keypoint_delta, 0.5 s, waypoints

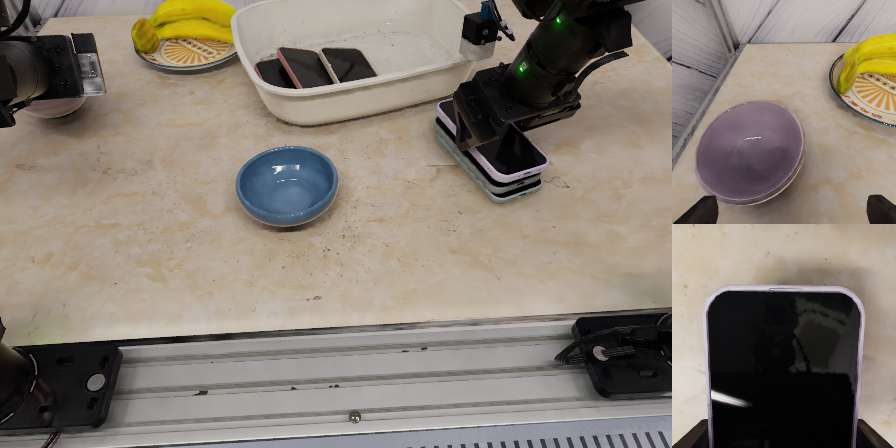R 187 358 448, -14 94 31, 92 1 38, 75. L -365 299 520, -25 44 86, 97 8 23, 87. Camera 410, -1 76 65, 100 2 0

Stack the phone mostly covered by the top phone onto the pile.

R502500499514501508488499498 L500500500
